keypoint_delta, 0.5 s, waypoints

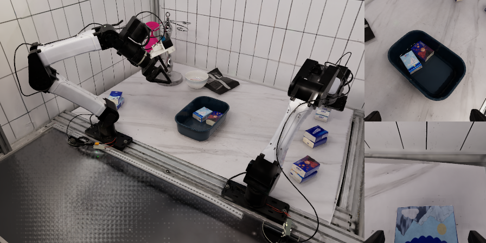R 627 647 1020, 38 66 65, 86 1 -51, 80. L -57 472 927, 75 65 12, 16 0 -99, 88. Camera 718, 0 59 81, 100 -1 0

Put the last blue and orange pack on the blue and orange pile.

R464440478485512493500503503 L500500500501500496499500504
